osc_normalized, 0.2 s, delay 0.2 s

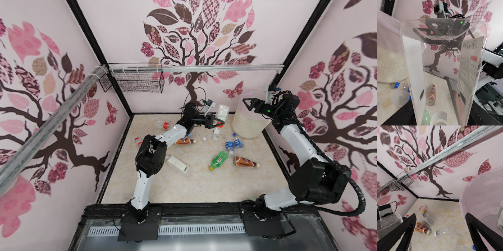R 484 -292 356, 84 52 -16, 39 -79 -47, 88. L 393 -127 293, -14 -99 1, -83 12 55, 57. Camera -55 59 799, 64 -1 -77, -2 -100 0

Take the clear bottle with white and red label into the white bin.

[-0.083, 0.180, -0.077, 0.045, -0.004, 0.115, -1.00, -0.008, -0.001, -0.005, 0.000, 0.000, 0.000, 0.20]
